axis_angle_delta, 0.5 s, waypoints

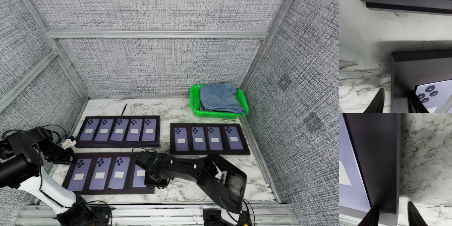R 139 25 25, -8 21 -97, 3 -98 -21, 38. L 235 483 26, -7 -21 -98, 7 -98 20, 35. Camera -47 -58 800, 64 2 -77, 3 -100 0

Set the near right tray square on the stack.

right position: 0.4 3.1 1.3; rotation: 0.97 -0.23 0.12 6.4; gripper: 3.9
left position: -0.3 -2.4 0.0; rotation: -0.98 0.16 0.08 4.7; gripper: 3.5
